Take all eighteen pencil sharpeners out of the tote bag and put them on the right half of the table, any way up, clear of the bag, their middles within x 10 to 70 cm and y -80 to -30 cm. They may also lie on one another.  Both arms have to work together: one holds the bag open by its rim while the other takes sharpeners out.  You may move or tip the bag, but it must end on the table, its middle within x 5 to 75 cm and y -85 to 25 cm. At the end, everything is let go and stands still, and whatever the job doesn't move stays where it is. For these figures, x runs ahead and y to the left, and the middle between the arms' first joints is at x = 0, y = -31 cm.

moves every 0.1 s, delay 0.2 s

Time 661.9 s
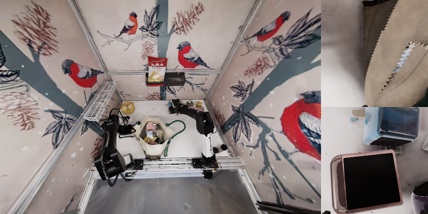C550 R536704413484581556597501525082 L446680339553581526584446496011

R468424482505496517500
R472434487505496515500
R473434491508496514500
R467418483506495517500
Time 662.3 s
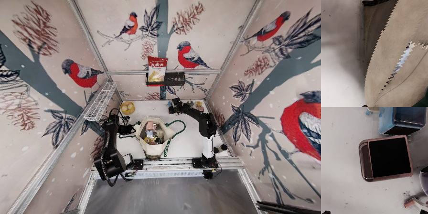C550 R533696406480584551596508525082 L446680339553581526584446496011

R470423487507496516500
R472427491509496515500
R469420480506496517500
R472429483506496516500
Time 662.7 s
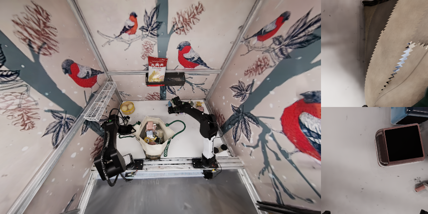C550 R530690401475585546596515524082 L446680339553581526584446496011

R474433488507495515500
R470423477504495517500
R473428482505496515500
R475431486507496514500
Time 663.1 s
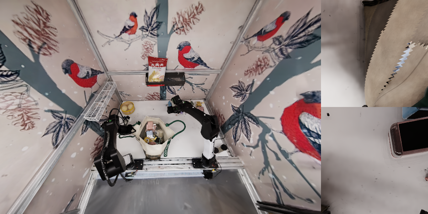C550 R527685396471586542595521523082 L446680339553581526584446496011

R471424474504495516500
R475431478504495515500
R477434483506495514500
R473428472502495516500
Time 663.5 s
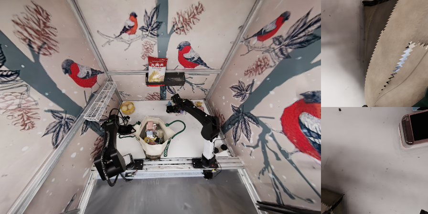C550 R524678391467587537594526521082 L446680339553581526584446496011

R477434476503496515500
R469421463500495517500
R474434469501495515500
R474435464499494515500
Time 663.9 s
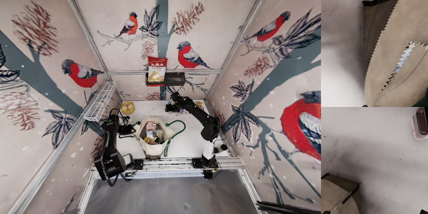C550 R520671386463587532593532520082 L446680339553581526584446496011

R474442460496494515500
R473442455494494515500
R469446451493493515500
R468455448491492513500
